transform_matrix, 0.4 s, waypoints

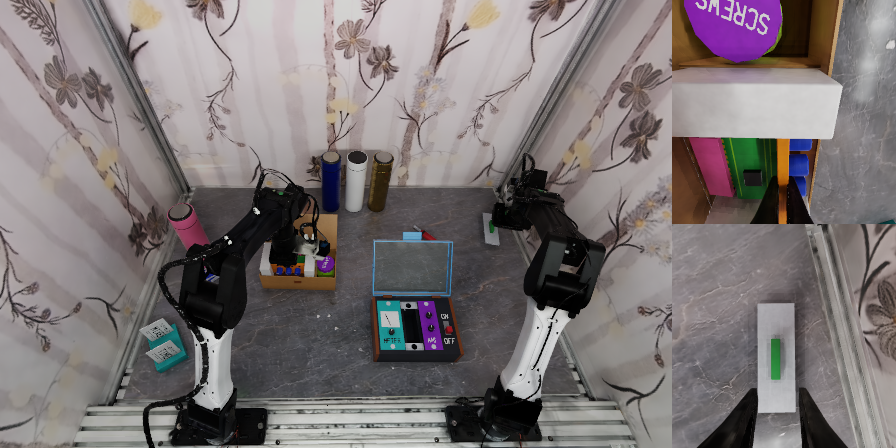R 528 -468 87, 46 -10 -88, -22 -98 0, 32. L 374 178 100, 0 1 -100, -100 3 0, 7. Camera -116 62 882, 62 -2 -78, -1 -100 1
right matrix: 0.858 -0.221 0.463 0.528 -0.194 -0.975 -0.105 -0.468 0.475 0.000 -0.880 0.087; gripper: 0.032
left matrix: -0.032 -0.999 -0.002 0.374 -0.999 0.032 0.015 0.178 -0.014 0.002 -1.000 0.100; gripper: 0.007

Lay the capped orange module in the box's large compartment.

right matrix: 0.858 -0.221 0.465 0.528 -0.194 -0.975 -0.105 -0.468 0.476 0.000 -0.879 0.087
left matrix: -0.032 -0.999 0.002 0.376 -0.999 0.032 0.009 0.179 -0.009 -0.002 -1.000 0.087; gripper: 0.000
